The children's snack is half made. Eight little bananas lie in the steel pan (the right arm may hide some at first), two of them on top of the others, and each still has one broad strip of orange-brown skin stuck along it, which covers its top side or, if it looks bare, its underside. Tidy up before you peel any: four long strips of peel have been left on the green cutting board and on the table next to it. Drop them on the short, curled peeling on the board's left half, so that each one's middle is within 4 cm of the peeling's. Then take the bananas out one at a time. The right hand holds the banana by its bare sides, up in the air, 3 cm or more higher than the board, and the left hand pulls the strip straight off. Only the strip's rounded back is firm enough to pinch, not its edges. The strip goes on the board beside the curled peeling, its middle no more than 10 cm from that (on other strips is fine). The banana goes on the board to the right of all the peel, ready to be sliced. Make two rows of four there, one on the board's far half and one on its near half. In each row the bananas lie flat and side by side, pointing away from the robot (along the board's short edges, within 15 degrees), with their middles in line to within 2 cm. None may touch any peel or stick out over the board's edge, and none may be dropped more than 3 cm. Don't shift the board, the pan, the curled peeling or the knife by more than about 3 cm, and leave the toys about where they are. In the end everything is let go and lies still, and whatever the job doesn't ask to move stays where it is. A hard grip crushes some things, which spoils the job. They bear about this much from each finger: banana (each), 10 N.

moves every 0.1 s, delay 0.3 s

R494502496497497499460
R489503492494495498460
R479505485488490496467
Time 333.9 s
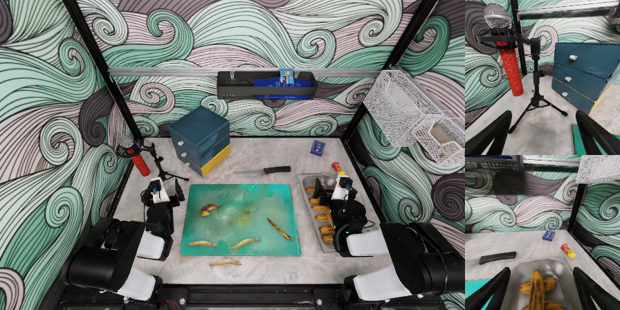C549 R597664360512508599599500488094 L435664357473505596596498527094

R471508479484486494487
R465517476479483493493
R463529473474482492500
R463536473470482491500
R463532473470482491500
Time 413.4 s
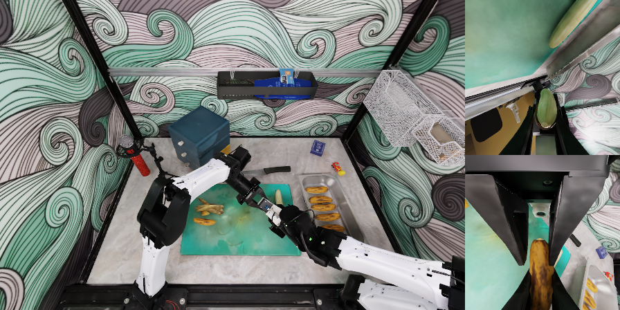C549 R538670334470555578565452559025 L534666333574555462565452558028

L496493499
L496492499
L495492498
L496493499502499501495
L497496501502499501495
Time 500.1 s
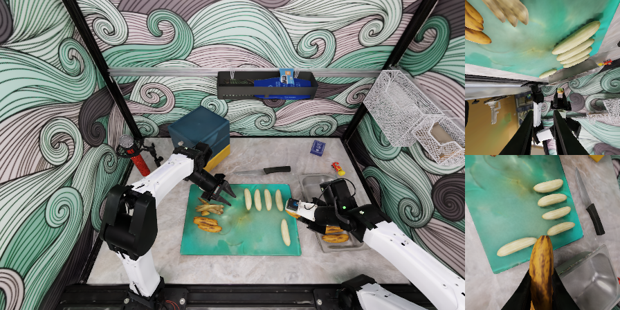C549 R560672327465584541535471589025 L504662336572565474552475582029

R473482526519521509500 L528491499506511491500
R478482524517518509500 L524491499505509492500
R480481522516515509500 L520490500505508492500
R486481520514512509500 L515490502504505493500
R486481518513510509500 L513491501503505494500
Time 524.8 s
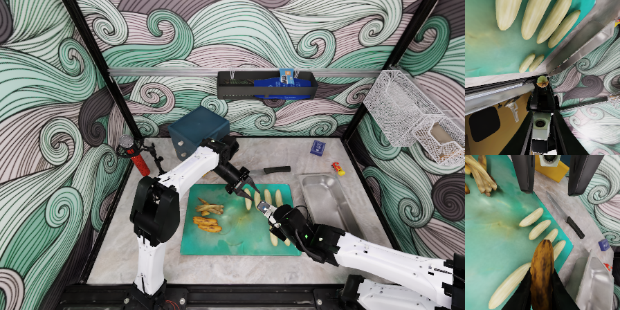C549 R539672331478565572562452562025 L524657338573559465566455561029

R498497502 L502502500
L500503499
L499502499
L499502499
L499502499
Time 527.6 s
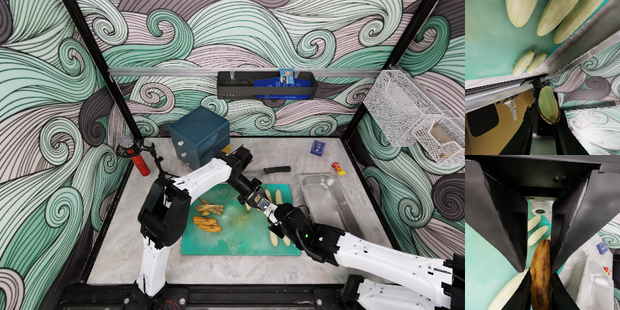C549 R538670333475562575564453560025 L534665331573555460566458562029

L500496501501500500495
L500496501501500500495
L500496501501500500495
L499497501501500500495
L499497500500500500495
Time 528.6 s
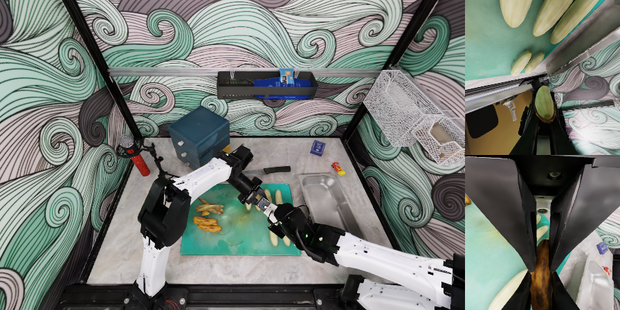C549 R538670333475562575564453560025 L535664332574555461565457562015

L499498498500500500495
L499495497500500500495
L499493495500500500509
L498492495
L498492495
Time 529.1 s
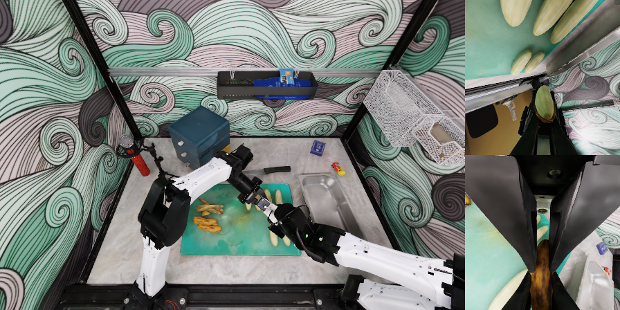C549 R538670333475561575564453560025 L535664332574555461565457562014

L500496497
hold
hold
hold
hold
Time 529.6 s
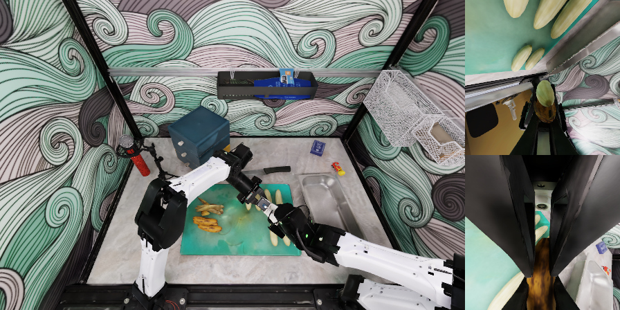C549 R538670333476561575564452560025 L534661331573556461566457562015

hold
hold
hold
hold
hold
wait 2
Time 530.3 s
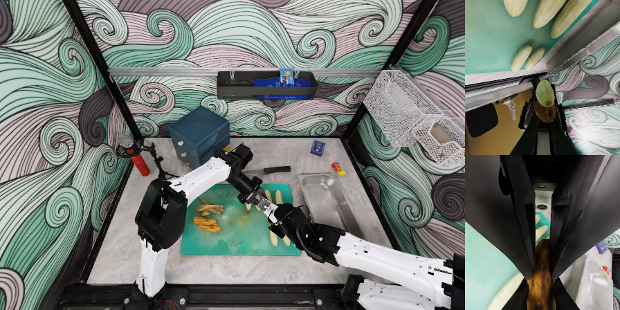C549 R538670333476561575564452560025 L534661331573556461565457562015

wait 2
R503502498 L497498501
R507503495 L494496503
R513506490 L489493507
R517506486 L485490509
R519506484 L482487514
R520507484 L480487516
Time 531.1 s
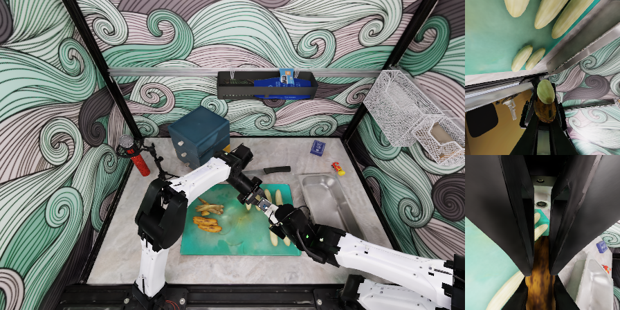C549 R539671332476562575564452560025 L534662330573556461566458562015

R517508485499501500500 L478490515499499500500
R514509486498503500500 L476495514497498501500
R504509489495508502500 L469504515494492503500
R498510493493513504500 L463510518492488505500
R495507495493512504500 L468511514492489505500
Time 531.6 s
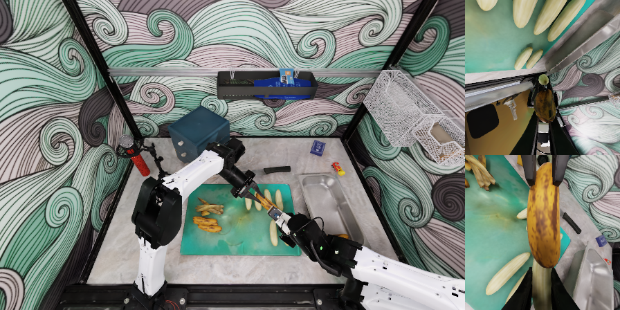C549 R548673326476561575565453559025 L527656335574557463565456563015

R491501500494514505500 L467509515492487505500
R488496502495517507500 L465508515493485506500
R487496502495516507500 L466508514493486506500
R487499500494517507500 L463509518493484507500
R489500500493518507500 L463511520493483508500
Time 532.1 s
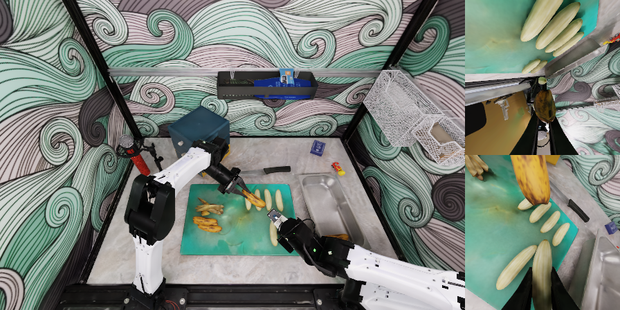C549 R546678323483568571573460556025 L516660341576557468558465574015

R489500499494516506500 L466511516493485507500
R489501499494517506500 L464511517493484508500
R489502498493518505500 L462512518492483508500
R490501499494516504500 L465511516493485507500
R489502499493517504500 L462513517492483508500
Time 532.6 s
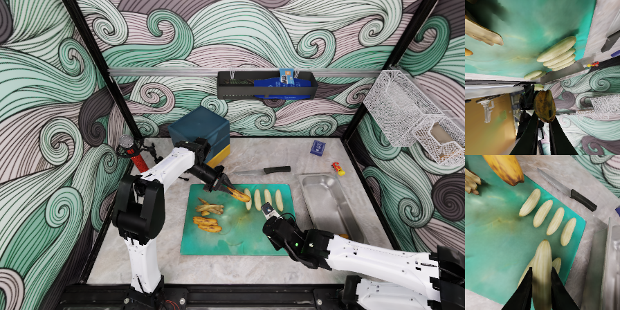C549 R540679323490574567585471544025 L502664347577560478544476587015

R490503497493518505500 L461514517491483508500
R491503496493516504500 L466514514492485508500
R490505495492516504500 L469522513491483508500
R489507494490517505500 L472533511490482509500
R490506494491514504500 L478531508491484508500
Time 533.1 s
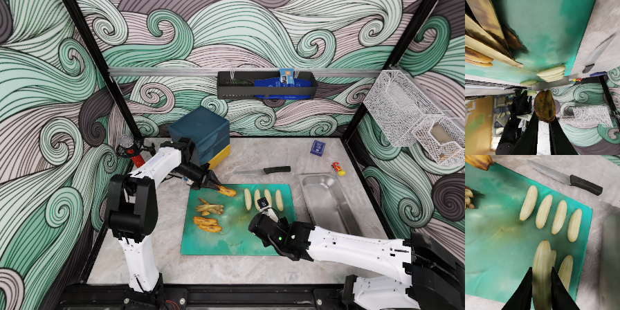C549 R535680324498579561594480529025 L489668354575565489527486595015

R492511493490515504500 L481534510493485507500
R495515492489517504500 L483538511494485507500
R496524493490516504500 L487536509495488505500
R498530494491514503500 L489532508496491504500
R500528495494509502500 L492522508497494503500
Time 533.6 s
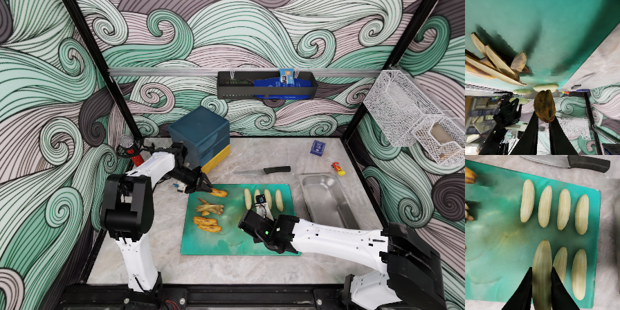C549 R530683323503585553599490512025 L481678356571570495510497599015

R500525497497505501500 L493517506497496502500
R502517498498503500500 L493515503496497502500
R503511498 L493514500496497502500
R503506499 L493514499495498502500
R504506498 L493514499495498502500
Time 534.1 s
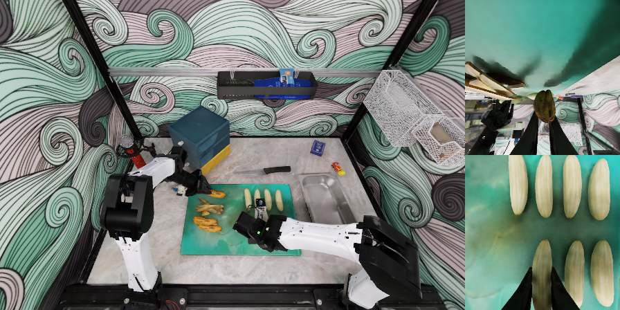C549 R529692322505589546600494500025 L480684358569572501502497600015

R505506498499501497500 L494511499496498501500
R505506498499501497500 L496506499497499501500
R505505498499500497514 L499501499499500500514
R504503498499500497509 L500500499499500500514
R504502498 L501500499499500500509
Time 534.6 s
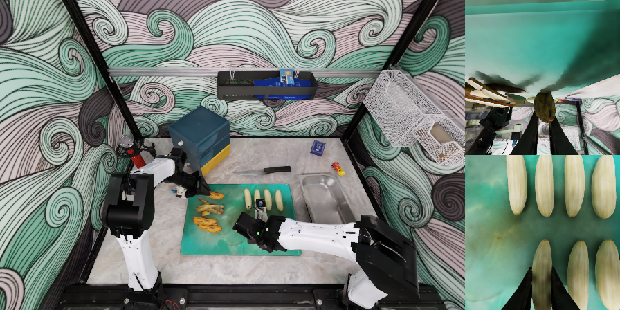C549 R528693322505589545600495499025 L478687358568573500500500600015

R504502498
R503501499
hold
hold
R500492500 L499489501
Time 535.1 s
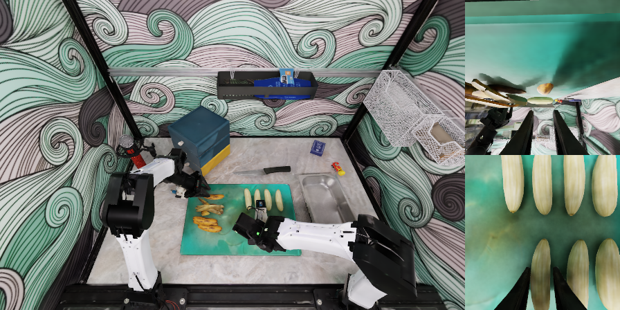C549 R529694321506589545600494498035 L478687358568573499500501600028

R499483500500501500500 L499479501
R498472501501506500500 L495465502
R496460502501512501500 L491455501
R499457503502519502500 L488456500
R505459501501524500500 L489459497
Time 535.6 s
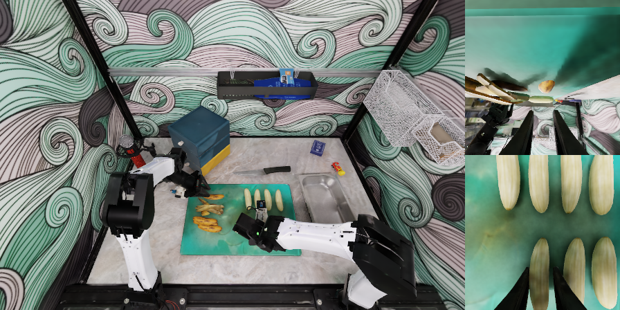C549 R530693321510590543600491497035 L478685358568573498500504600028

R522467497500527498500 L493470495503501500500
R535472494499528496500 L497480494503502500500
R547479492498528496500 L499485496503502500500
R551479493499528497500 L499486499504502500500
R539480496501522499500 L499486500505501500500
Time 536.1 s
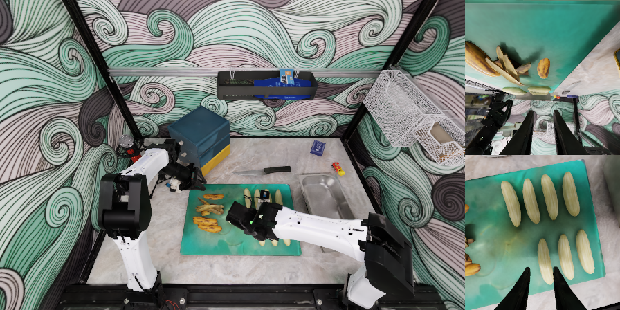C549 R529680322516590541596494474035 L475675359568573498498505600028

R540483495502521500500 L499487501505501500500
R543489493501521500500 L499488501505501500500
R538492493500518499500 L499492501503501500500
R540491494500519500500 L499496501
R540492493500520500500
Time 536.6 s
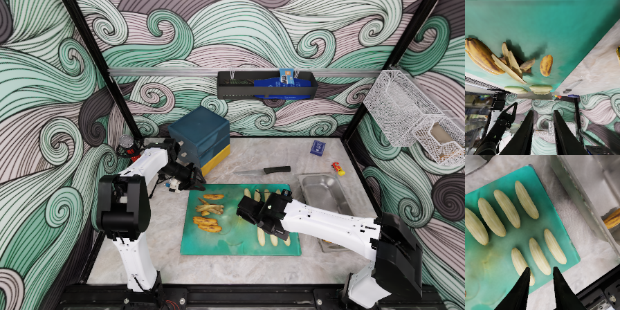C549 R544676321531590532584490447035 L475673358568573497500504600028

R536493492500517500500
R538493491500519500500
R540494490499520500500
R534495491499517500500
R538494490499518500500
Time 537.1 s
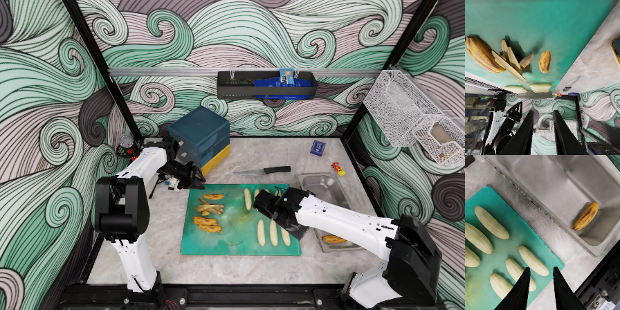C549 R559675320540589523568489428035 L474672358568573499500502600028

R538495489499519501500
R533495489498516501500
R536495490498518500500
R537495489498519500500
R531496489498516500500
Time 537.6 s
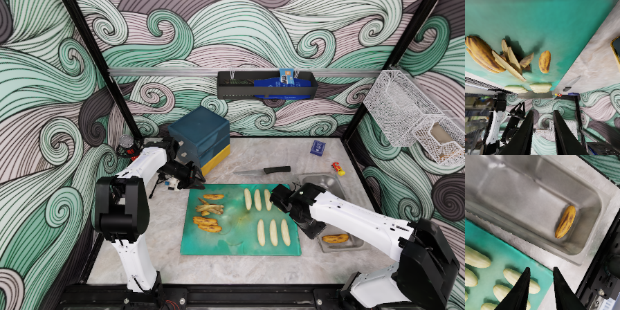C549 R576675319545588512546488412035 L474671358568573499500501600028

R533495488498516500500
R531495489499515501500
R531496489499515500500
R522495490499511500500
R516497491498508500500
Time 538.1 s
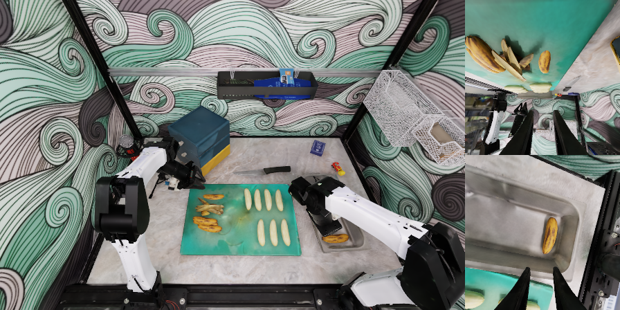C549 R587674318548588501526487404035 L474671358568573499500501600028

R514499491498506500500
R515500491499507500500
R515500492499506500500
R511499495500505501500
R508498497501503501500
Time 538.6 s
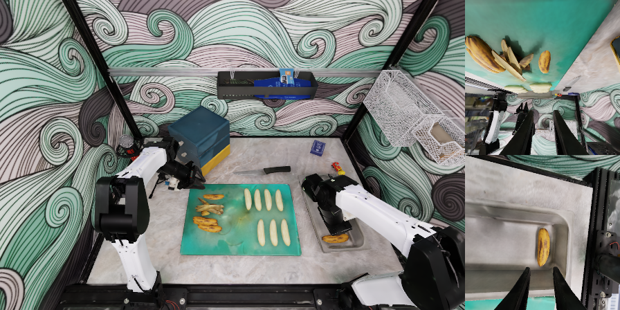C549 R596675316547588492510486402035 L474671358568573499500501600028

R505500498
R503503498501501501500
R503505498
R502503499
hold
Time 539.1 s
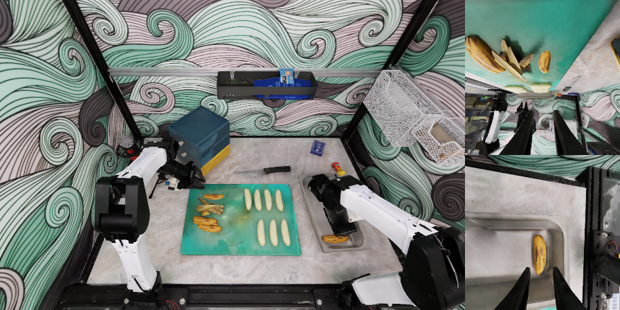C549 R599676315547587489505485401035 L474671358568573499500501600028

hold
hold
R501498499
R501498499
hold
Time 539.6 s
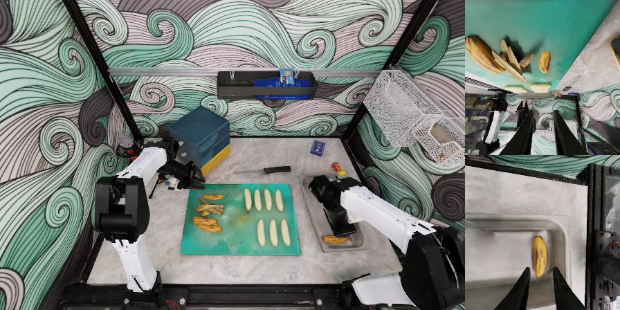C549 R600678315547588489504485401035 L474671358568573499500501600028

hold
hold
hold
hold
R499511498499499500507
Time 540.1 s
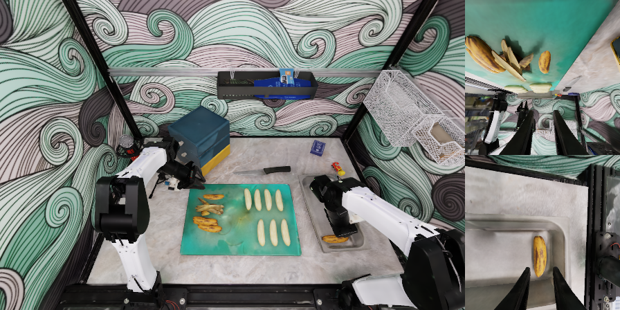C549 R600677315546588490505486401035 L474672358568573499500502600028

R499523498498498500507
R499535499498497501505
R498542503499497501500
R497537506
R496530509
R496522510503499501500
R496520509503500501500
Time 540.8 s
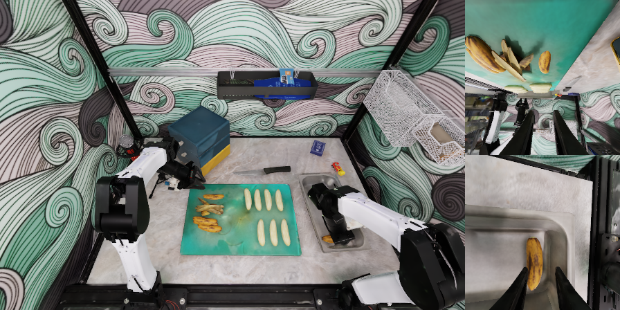C549 R601688311547587486507481402041 L474672358568573498500502600028

R497517506
R498514504
R498509504
R498506503
R498505502
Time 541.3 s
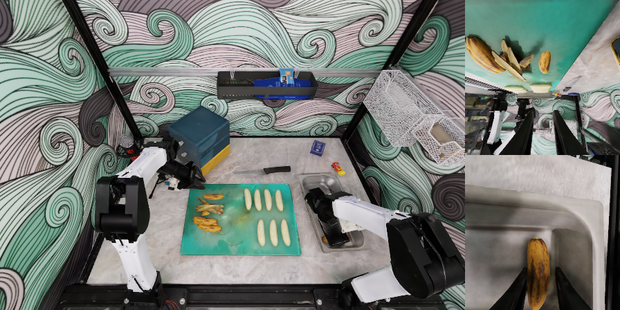C549 R601694313547588489507483402041 L474672358568573498500502600028

R498504501
R499504500
R499503500
R499502500499500500495
R499501500500500500495
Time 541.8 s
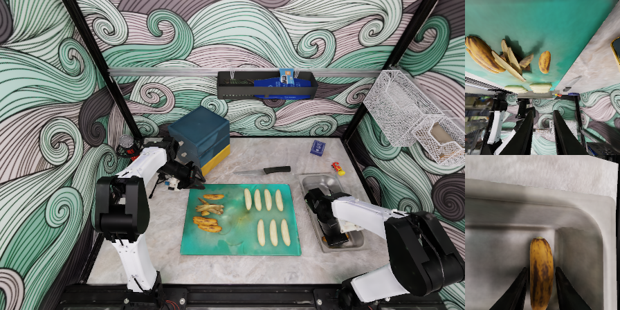C549 R600696314546588489507484402041 L474672358568573498500502600028

R500501500499500500495
R500501498499500500495
R500501498499500500495
R500501497498500500495
R500500497498500501495
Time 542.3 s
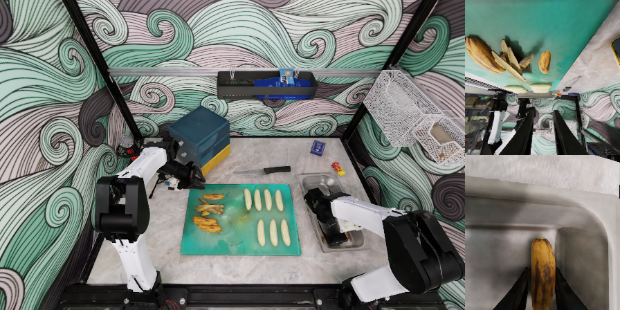C549 R600696315547588490508485401034 L474672358568573498500502600028

R500500497499500501495
R499500497499500501495
R499500497499500500495
R500500497
R500500498
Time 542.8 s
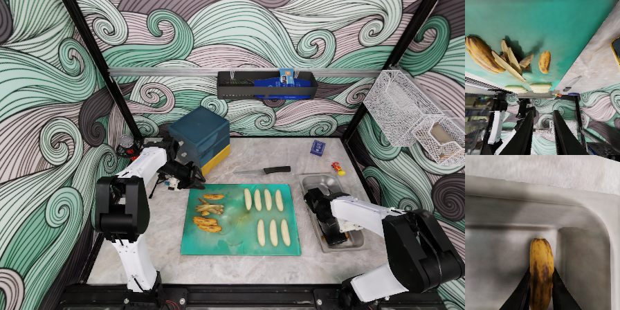C549 R600696315547588490508485401027 L474672358568573498500502600028

R500500497
R500500498
R500496498499500500495
R500492498499500500509
R500478500
R500464506
R500450514504497499500
